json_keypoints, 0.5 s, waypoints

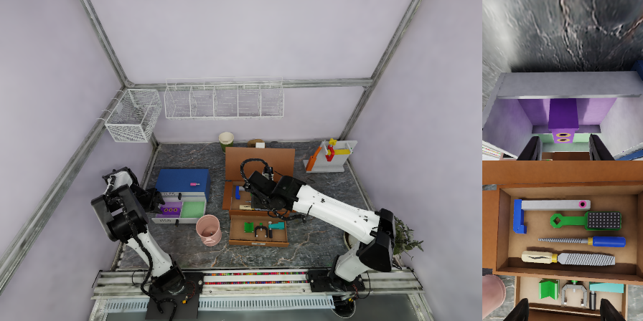R 247 -30 201, 46 9 -88, -3 -99 -12, 58. L 288 419 64, 0 -41 -91, 100 -2 1, 41. Camera -115 52 888, 63 0 -77, -1 -100 -1
{"right": {"points": [191.5, -41.4, 307.2, 248.3, 8.2, 206.0, 246.0, -69.1, 196.8]}, "left": {"points": [288.6, 468.4, 173.4, 318.7, 418.6, 64.2, 258.2, 419.5, 63.9]}}

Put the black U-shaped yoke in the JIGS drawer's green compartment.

{"right": {"points": [179.6, 7.0, 233.6, 216.4, 50.1, 120.8, 214.3, -28.0, 117.4]}, "left": {"points": [288.5, 468.4, 173.2, 318.6, 418.5, 64.0, 258.1, 419.4, 63.7]}}
